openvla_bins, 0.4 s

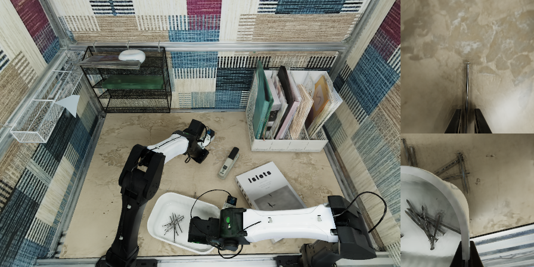R 60 331 742, -5 38 92, 94 33 -9, 5. L 4 104 1030, 29 34 90, 73 53 -43, 16. Camera 886, 0 -62 -78

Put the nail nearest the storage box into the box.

128 128 128 128 128 128 0 128 132 134 128 128 128 49
